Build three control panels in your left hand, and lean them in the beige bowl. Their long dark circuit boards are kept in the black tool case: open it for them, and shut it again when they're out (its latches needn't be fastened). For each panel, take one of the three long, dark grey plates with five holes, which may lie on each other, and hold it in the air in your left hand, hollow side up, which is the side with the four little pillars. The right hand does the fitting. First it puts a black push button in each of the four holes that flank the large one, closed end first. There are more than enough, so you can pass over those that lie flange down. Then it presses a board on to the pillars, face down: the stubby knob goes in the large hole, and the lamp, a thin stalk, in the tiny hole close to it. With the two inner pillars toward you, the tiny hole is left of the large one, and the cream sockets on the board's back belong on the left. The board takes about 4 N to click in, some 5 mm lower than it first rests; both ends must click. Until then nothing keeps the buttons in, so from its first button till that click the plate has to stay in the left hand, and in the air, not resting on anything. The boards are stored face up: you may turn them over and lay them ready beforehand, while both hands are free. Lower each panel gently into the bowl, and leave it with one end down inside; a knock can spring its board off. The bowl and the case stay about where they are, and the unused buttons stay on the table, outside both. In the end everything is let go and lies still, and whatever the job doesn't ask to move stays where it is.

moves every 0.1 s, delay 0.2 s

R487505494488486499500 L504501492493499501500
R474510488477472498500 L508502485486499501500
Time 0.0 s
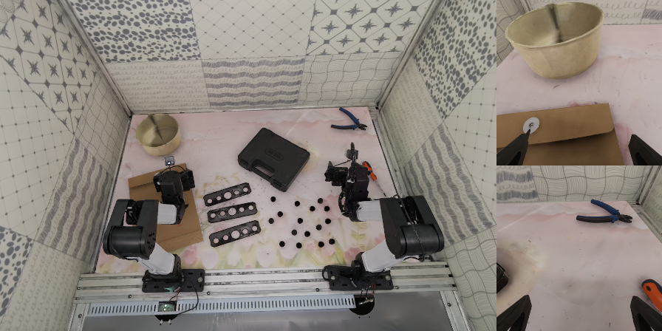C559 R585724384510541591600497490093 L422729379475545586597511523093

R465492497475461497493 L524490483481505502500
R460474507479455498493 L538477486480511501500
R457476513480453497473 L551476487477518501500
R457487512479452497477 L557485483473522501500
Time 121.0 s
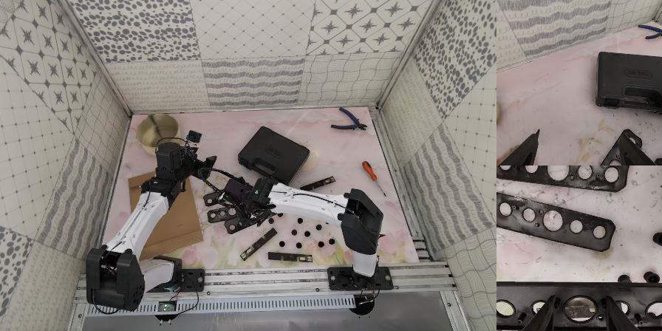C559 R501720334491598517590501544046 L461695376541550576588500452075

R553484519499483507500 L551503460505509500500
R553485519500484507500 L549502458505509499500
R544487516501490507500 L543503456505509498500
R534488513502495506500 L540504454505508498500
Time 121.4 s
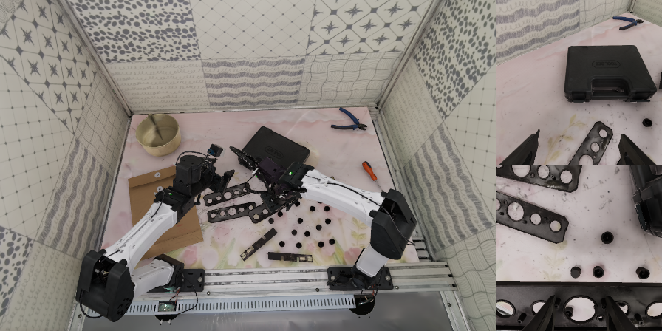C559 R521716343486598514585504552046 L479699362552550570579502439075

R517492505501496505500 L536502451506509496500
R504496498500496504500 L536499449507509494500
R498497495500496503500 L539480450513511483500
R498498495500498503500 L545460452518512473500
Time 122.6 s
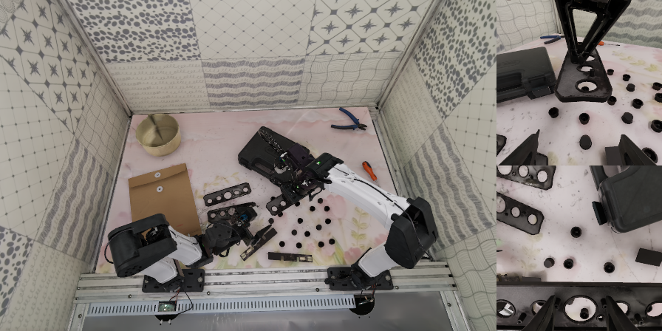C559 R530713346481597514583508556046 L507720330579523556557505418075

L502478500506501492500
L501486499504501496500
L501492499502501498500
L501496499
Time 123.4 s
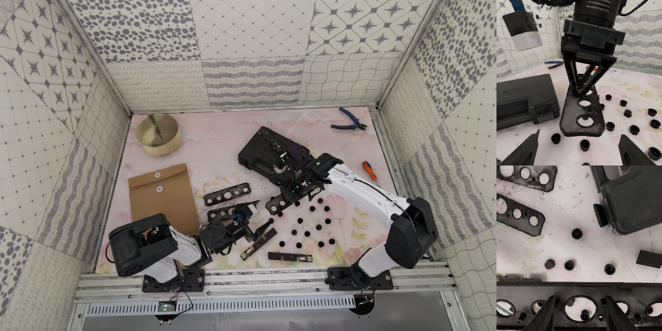C559 R529713346480597515582509556046 L508710330582507557557505418075

L500502500
L500502500
L500503500
L500503500
hold
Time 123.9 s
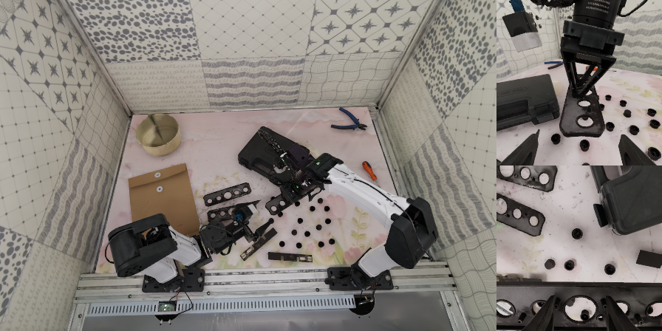C559 R529713346480597515582509556046 L508710330582507557557505418075

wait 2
L506501502500501499500
L512501504500502498500
L519503508499502498500
L522500511499502498500
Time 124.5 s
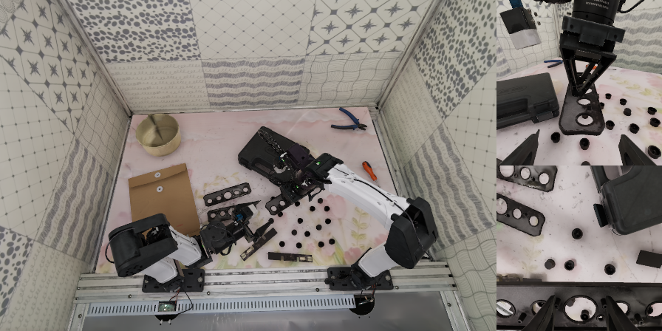C559 R529713346480597515582509556046 L509711330582509556556505417075

L521497513500501497491
L520497513500500497491
L515500511500500498494
L512499509
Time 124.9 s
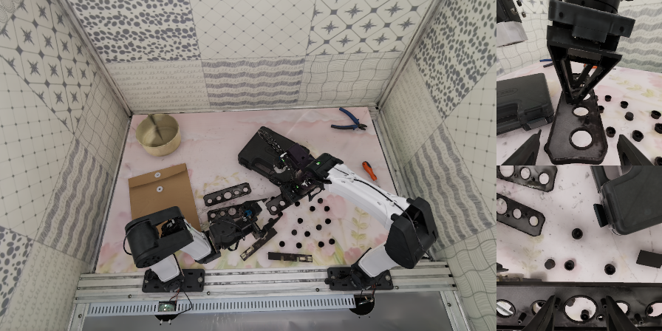C559 R529713346480597515582509556046 L515713334583510555555505417069

L507498506
L504497503
L502498501
L501498501
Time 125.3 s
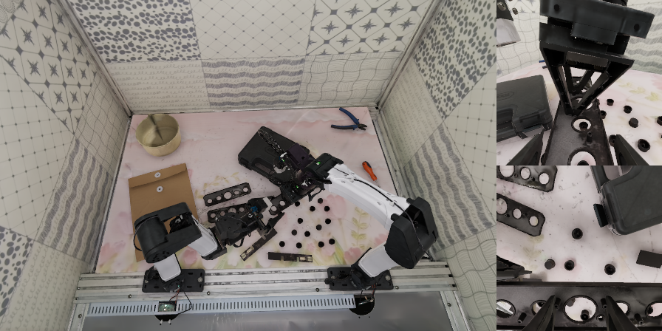C559 R529713346480597515582509556046 L519713336583510555555505417066

L501498501
L501498501
L501498501
L501498501
L501498501
hold
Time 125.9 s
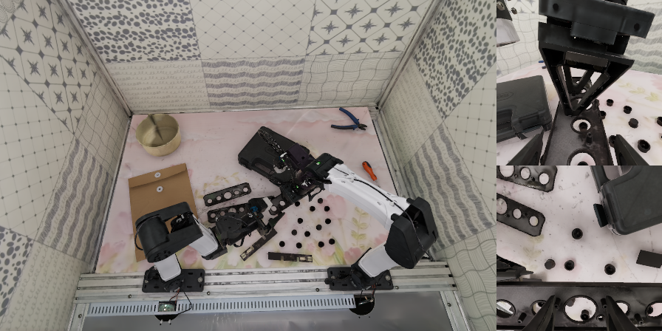C559 R529713346480597515582509556046 L519713337583509555555505417066

hold
hold
hold
L500501500500500500460
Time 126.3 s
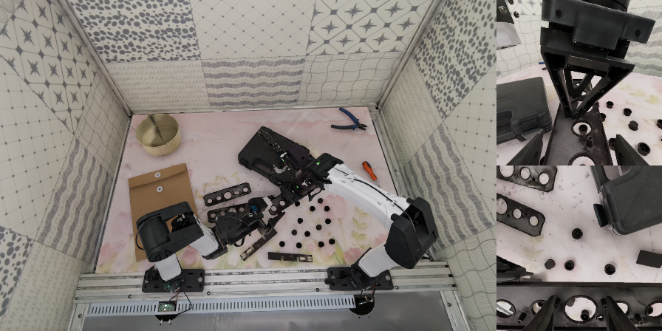C559 R529713346480597515582509556046 L519712337583508555555504417066

L500501500500500500460
L500501500500500500476
L500501499500500501477
L500501500500500501477
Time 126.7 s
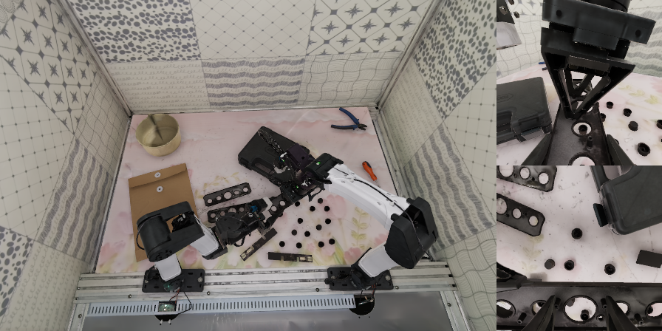C559 R529713346480597515582508556046 L519712337583508555555504417049

R500499501500500500514 L500500500
R500499501500500500510
R500499500500500500505
R500499501
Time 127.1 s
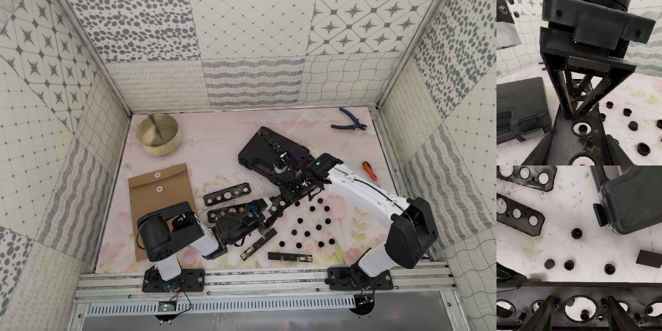C559 R529713346480597515582508556057 L519713337583508555555504417049

hold
L500498500
L500497500
L500496500
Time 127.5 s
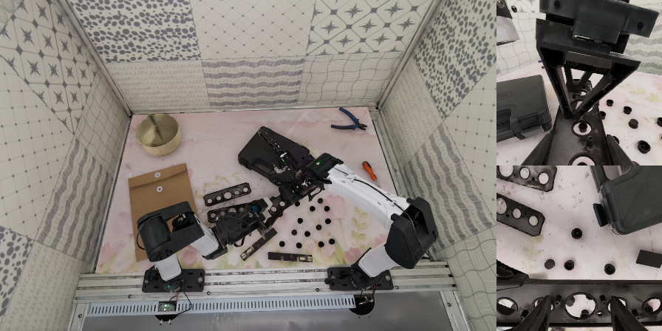C559 R529713346480597515582508556056 L519713337583509555555504417049

L500497500
R502487498503500503500 L500497500
R504474496506499505500
R508469496505499504500 L498499503500499499490
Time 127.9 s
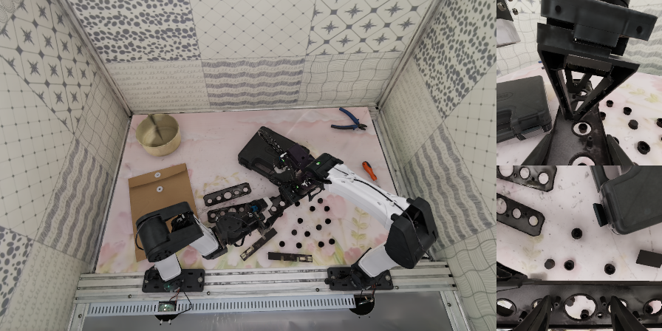C559 R529713346480597515582508556056 L519713337583509555555504417049

R511471496502498501500 L496500506500498500490
R508478500499494496500 L490500515500495500490
R507483503497490492500 L485500521500493500490
R503490505496487489500 L478500530500490500490
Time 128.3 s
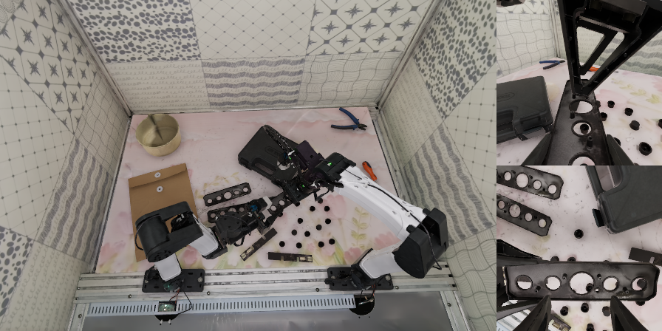C559 R531703345476595520582509557056 L519713338582509556556504417049

R501499506495486486500 L474500534500488500490
R501505504494486485500 L467501539500486500490
R501505503494485484500 L463501541500484500490
R501503503494485484500 L456501543500483500490
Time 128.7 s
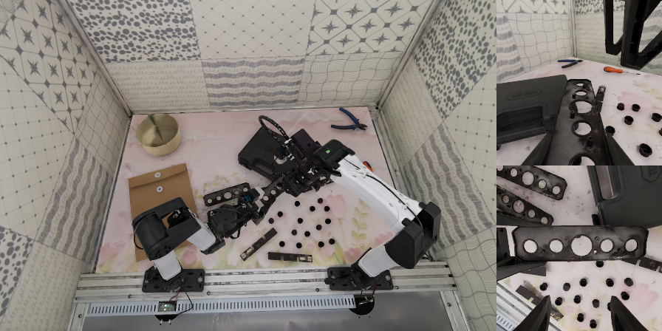C559 R530698348481597516576504565056 L511712348575508566566504425049

R499502503494484484500 L452501543500482500490
R499504503494483484500 L447500541500481500490
R499506504495483484500 L446500538500481500490
R496515506495479483500 L446500533500482500490
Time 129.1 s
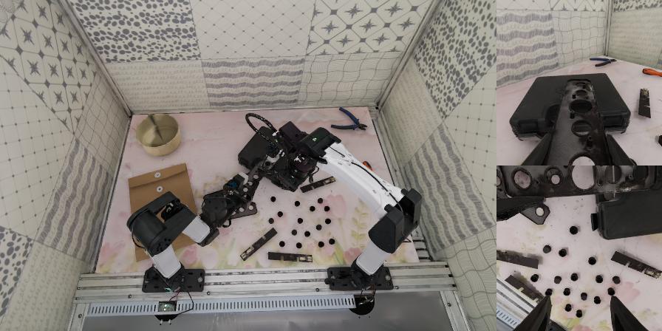C559 R528697351491599511567498574056 L496713363559509580580504440049

R492524509495475483500 L446501530500483500490
R488544510494471481495 L449502525500484500490
R485559510494469481495 L453501520500486500490
R484569508493468480492 L462501514500488500490
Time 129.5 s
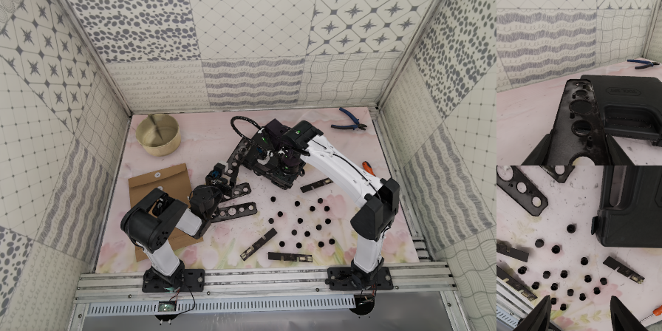C559 R525700354502600507551492586054 L477712375541508591591504459049

R483572508493468481492 L467501511500490500490
R487570506493474484492 L477500507500493500490
R490565504494480487492 L483500504500495500490
R497548500496489491493 L491500502
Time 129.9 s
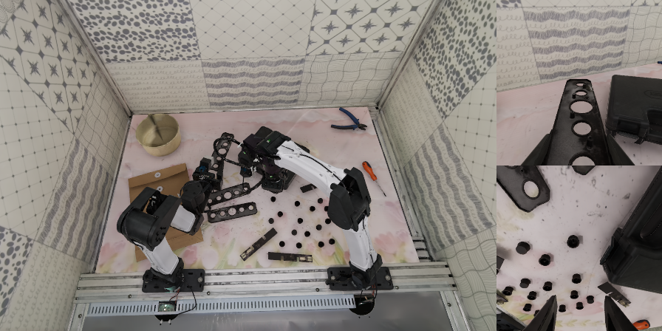C559 R518722356520598503519493598042 L463713381527509596596504473049

R504537496496494493500 L496501500
R506525494496497494500 L498502500
R506518495497498495500 L498502499
R505514496497498496500 L498502499
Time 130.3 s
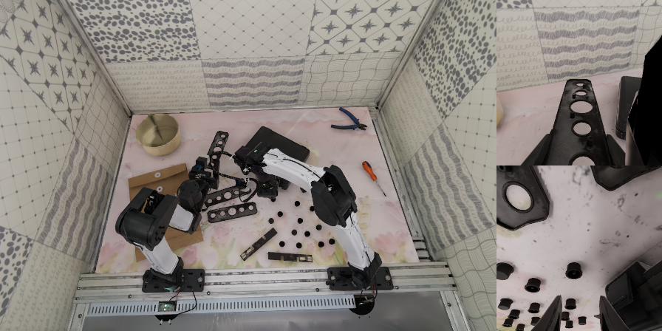C559 R517732356525597502511495599036 L461712381525508596597504475049

R506514495497498495500 L499502499
R506513495496498495500 L499502499
R507513494496498495500
R506512494496498495500
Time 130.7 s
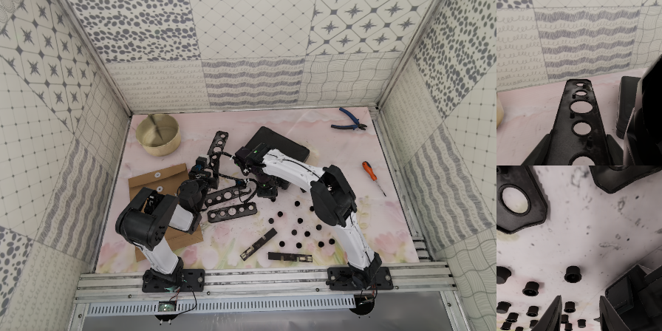C559 R516733357524597503511494599036 L461712381525508597597504475049

R505508495497499497500
R503503497
R502500498
hold
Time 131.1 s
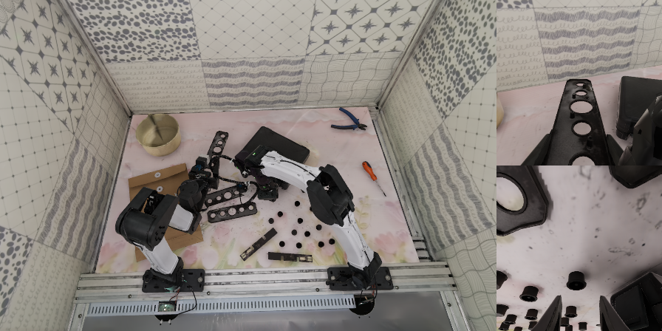C559 R518736356528596500510497599036 L461712381525508597597504475049

R500498500
R500498500
R500498500
hold
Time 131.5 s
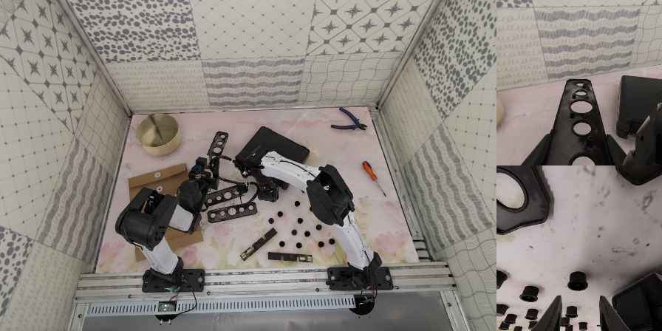C559 R518737355528596500509497600036 L461713381525508597597504475049

R500498500
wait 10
R497503500500500499500
R496508499
R496507499
R496507499
R496513500499500498500
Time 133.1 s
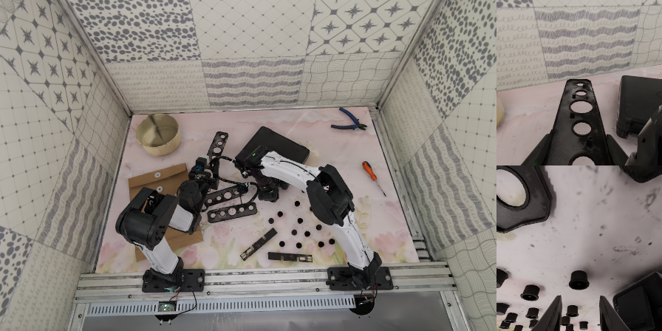C559 R518736355529596500509497600036 L461713381525508597597504475049

R497518501498500497500
R497518501498500497500
R497514501
R497509501
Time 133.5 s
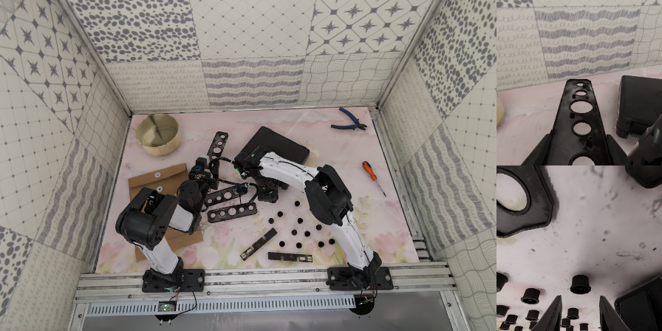C559 R518738355530595499509498600036 L461713381525508597597504475049

R496506502
R496506502
R497506501
R498506500
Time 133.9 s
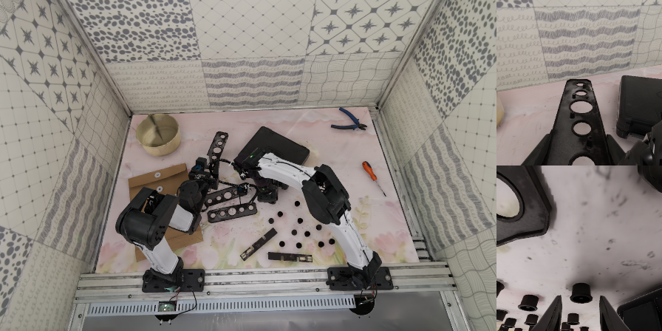C559 R518740355531595498509499600036 L461713381525508597597504475049

R499504500
R499502501501501500495
R500501501501501501495
R500501501501500500492
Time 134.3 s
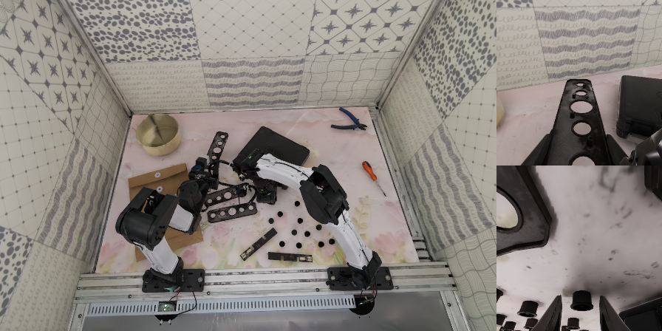C559 R517741354531595498509500600034 L461713381525508597597504475049

R501501501500500500492
R502500500500500500492
R502500499500500500492
R502500499500500500492
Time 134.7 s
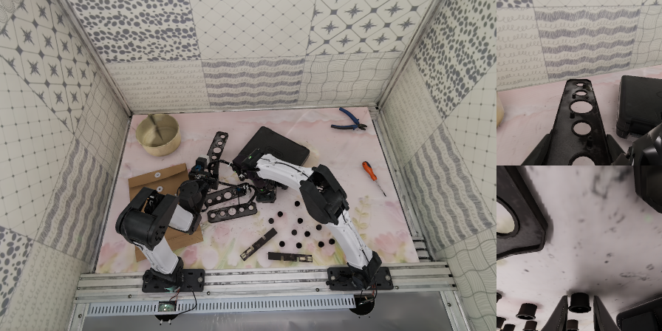C559 R517741355531595498509499600023 L461713381525508597597504475049

R502500499500500499492
R502500499500500499495
R502500499500500500495
R502500499500500500506
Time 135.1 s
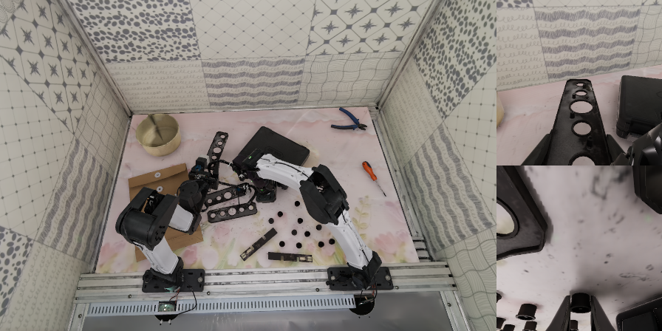C559 R517742355531595499509499600019 L461713381525508597597504475049

hold
R503488497500502501500
R504476495501504502500
R506459494503514504500
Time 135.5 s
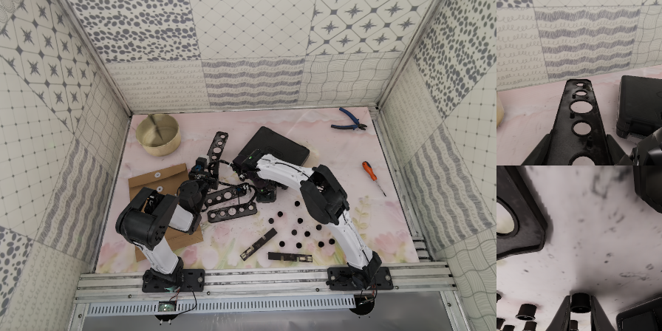C559 R517742355530595499509498600019 L461713381525508597597504475049

R506443494506524507500
R507444496507537508500
R506453497506546508500
R507465500504551507500
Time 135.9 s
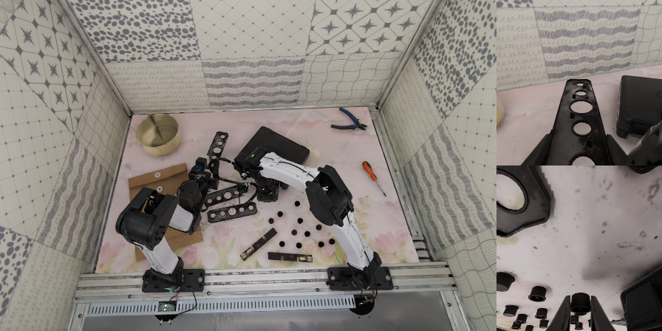C559 R518734353529596499521495598019 L461713381525508597597504475049

R507473500502552505500
R506473499502551506500
R504470499502551506500
R504469500503551507500 L504499499500501499490
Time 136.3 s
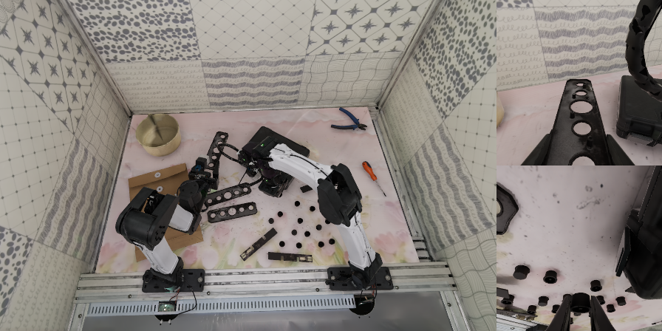C559 R522727354524597491563492577019 L461713381525508597597504475049

R505468501503552507500 L507500498500502499490
R504468502504552507500 L517500495500505500490
R505470501503552506500 L525500492500507500490
R506472499502551505500 L538499486500511500490
